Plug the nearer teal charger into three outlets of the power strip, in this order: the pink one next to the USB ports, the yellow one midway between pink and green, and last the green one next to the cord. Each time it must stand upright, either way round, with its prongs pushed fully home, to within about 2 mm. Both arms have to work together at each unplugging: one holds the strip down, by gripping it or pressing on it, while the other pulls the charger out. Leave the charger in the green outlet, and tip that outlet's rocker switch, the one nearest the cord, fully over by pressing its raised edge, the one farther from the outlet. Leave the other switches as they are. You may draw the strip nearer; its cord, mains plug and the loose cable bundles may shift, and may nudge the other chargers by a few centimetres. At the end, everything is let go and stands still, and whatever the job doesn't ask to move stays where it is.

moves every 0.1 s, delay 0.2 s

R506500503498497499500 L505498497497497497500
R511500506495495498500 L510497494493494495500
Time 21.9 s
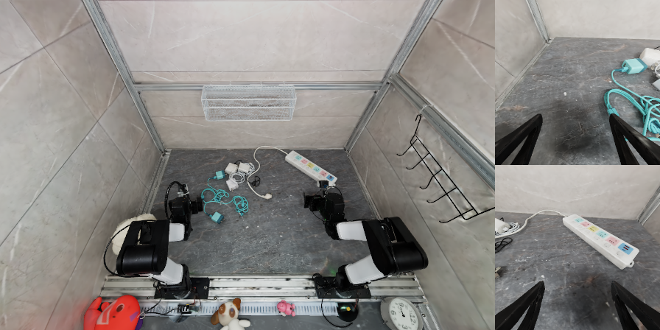C550 R580705377491541591599499510092 L426710373482549586598505518092

R522499511491490496500 L518492489487488490500
R525498515488484494500 L523485488484483487500
R527499514486480494500 L524487483480478485500
R523504510483476493500 L521496474474475484500
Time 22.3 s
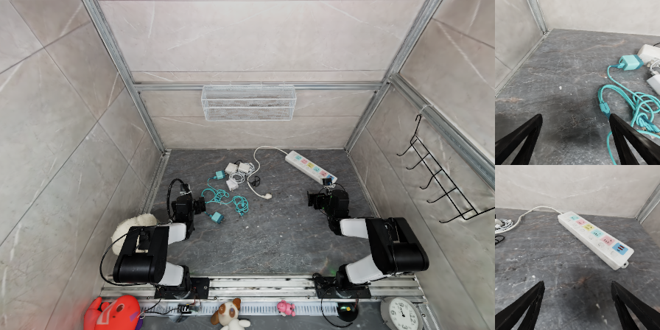C550 R587704380491545589599497512092 L432709372482556581598500521092

R519512506480474494500 L519505466470473484500
R518519503477474494500 L517506462469473485500
R518520500477474495500 L518509460469473485500
R519518498477475496500 L519513459468473486500
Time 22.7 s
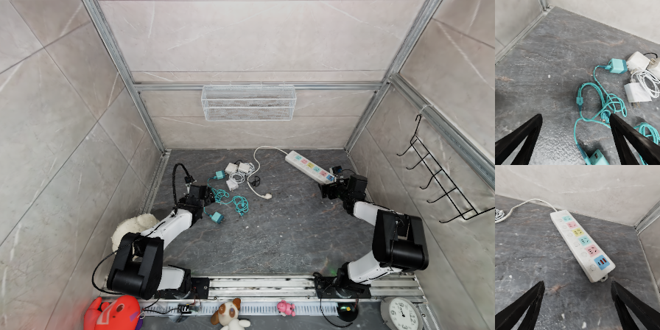C550 R600700388482555581596491527092 L443702370481572567592488539092

R519517497477475496500 L521515459469474486500
R520516496477476497500 L524514460469475485500
R519522494477476497500 L526513461470475484500
R519527492477476498500 L528511462471476483500
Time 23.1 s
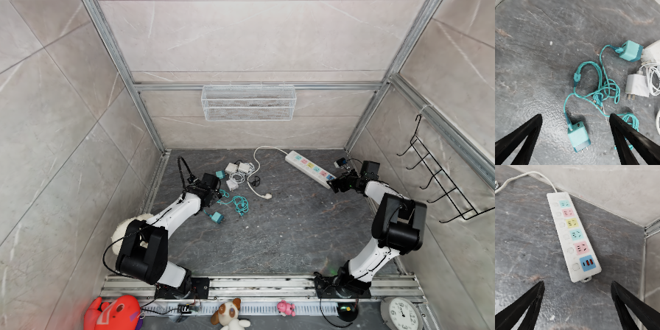C550 R611701395474570566588489547092 L451703364481589541578488561092

R512536487479480500500 L526509464473478484500
R505541483482484501500 L525507465475480486500
R498538480485488502500 L520505470479484489500
R498531484488491502500 L517503474482488492500
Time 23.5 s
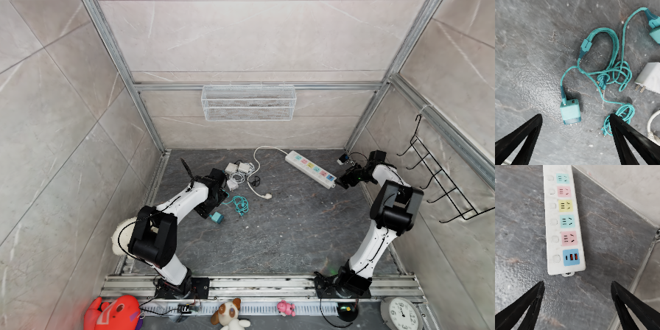C550 R621705400469580552578490562092 L459706358490598520563491577092

R499518489492494502500 L510500479487492495500
R500510491494497502500 L505499484490495498500
R499506491495498502500 L502498487492497499500
R498505491495499503500 L501498489494498500500
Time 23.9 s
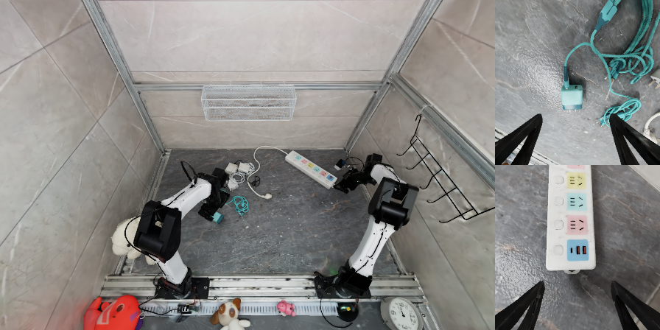C550 R621714398465585540571496570092 L464708353499600504552497586092

R498506491495499503500 L500498490494499501500
R498506491495499503500 L499499490495499501500
R498506493496500503500 L499499492495500501500
R497504495497500502500 L499500494496500501500
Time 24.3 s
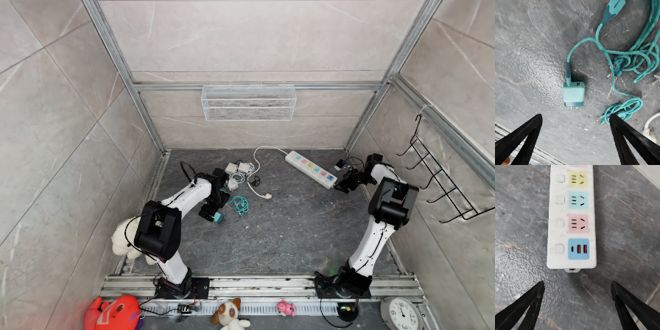C550 R622714398465585540571496571092 L465708352500600502550498587092

R497502497 L500500496
R498500499 L500500498
hold
hold
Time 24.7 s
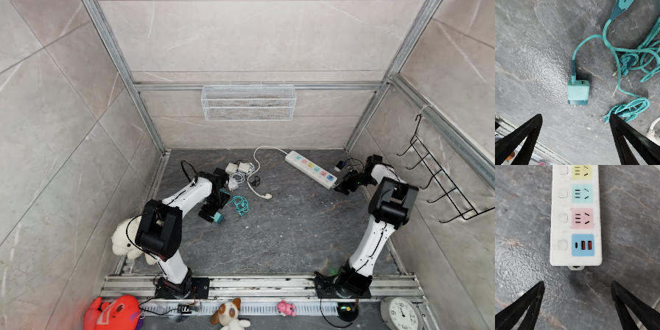C550 R621716396463586536571500571092 L465708350499600498550502587092

hold
hold
R496503503 L502506501501501500472
R492507505 L505511500501501500472
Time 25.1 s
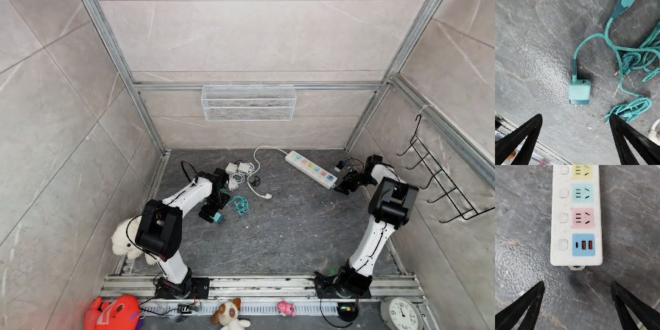C550 R621716396463586536571500571092 L465708350499600497550503587092

R487511510 L507521500501502500485
R484514513 L507528499
R481515514 L505530499
R487511510 L504521501
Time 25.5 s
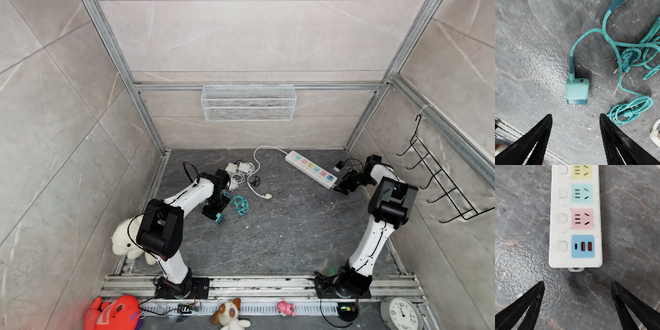C550 R620717397463586536570500571092 L466710350499600498551502586064

R491507510 L503517503
R494504510 L501515502
R493504511 L500517500
R492503511 L499517499
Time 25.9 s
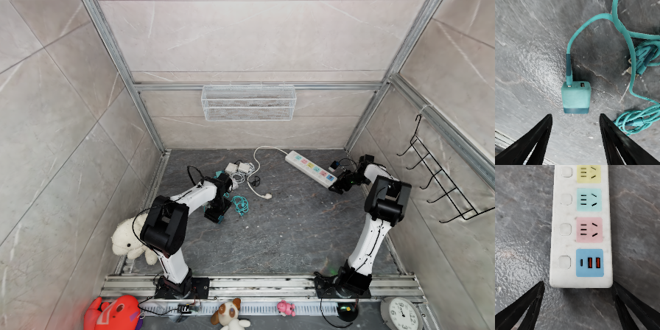C550 R616720399462586535570501572092 L467716350499600498552503586064

R494502511 L500515500
R495501511 L500515500
R495502511 L500515499
R496502510 L499514498
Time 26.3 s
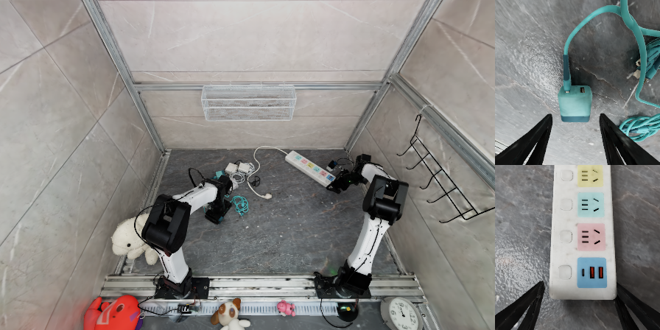C550 R614721401461585535570502572092 L467719350499600498551502586064

R497501509 L499511498
R499500507 L499508499
R501500506 L499506499
R501500506 L499506498
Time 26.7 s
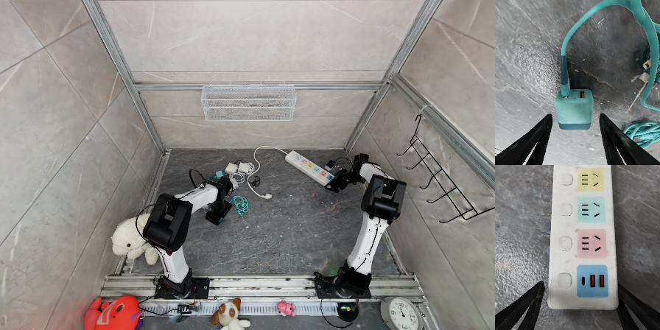C550 R612722402461585535570502572092 L468721350499600498551502586064

R501500506 L499506497
R500500505 L499506497
R500501503 L499505498
L499504499
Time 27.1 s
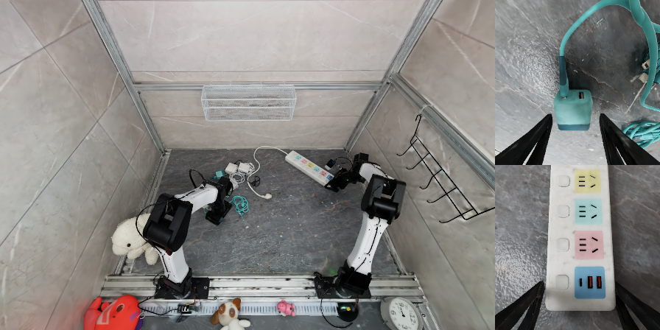C550 R613721403462585536570502571092 L468721350499600499551502586064

hold
hold
hold
hold
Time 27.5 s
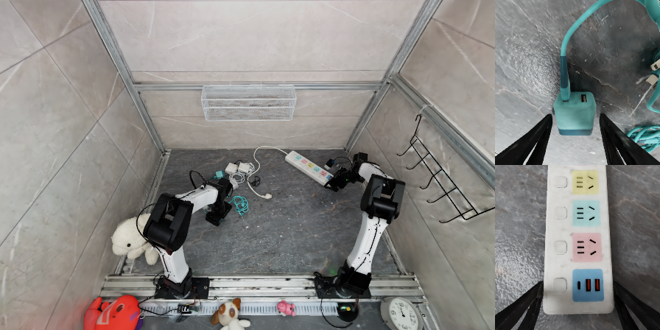C550 R612722404463586536571501571092 L467723350499600498551502586064

R500500499500500500460 L499500499500500500460
R500500499500500500460 L500499499500500500460
R500500499500500501460 L500499500500500500460
R500500499500500501460 L500499500500500500460
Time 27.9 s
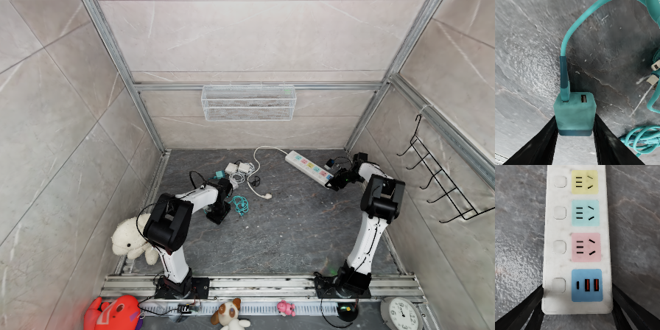C550 R613722404463586536571500571079 L467723349499600498551502586042

R500500499500500501460 L500499500500500500460
L500499500500500500460
R498500494 L500486500
R495500489500501500490 L500473500
R490500479500502500490 L505449499503504500490
R487500470 L512426500507507499490
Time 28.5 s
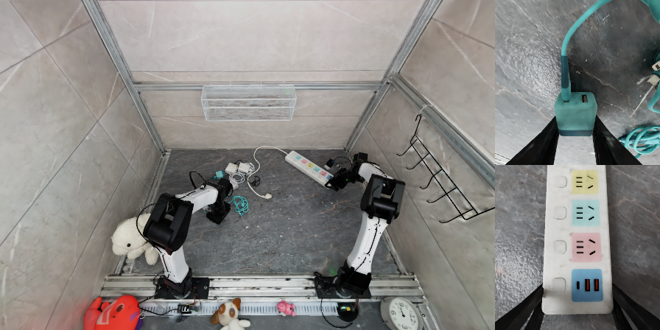C550 R613722404463586537571500570080 L467723349499600497551503586041

R483501462498503501490 L526427495516516499490
R481500459498502500490 L534441488521523501490
R480500457498502499490 L537464482523528503490
R479500456498502499490 L537478485524529504490
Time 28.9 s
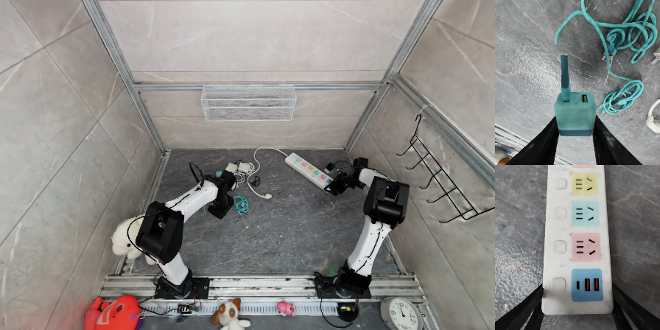C550 R610722396464584540574500567080 L474705349502600508559493580041

R479500456498502499490 L537483492527528502490
R479500456498503499490 L541480499531528500490
R480500456498503499490 L545476503534529498490
R480499456498502499490 L548473505535529497490
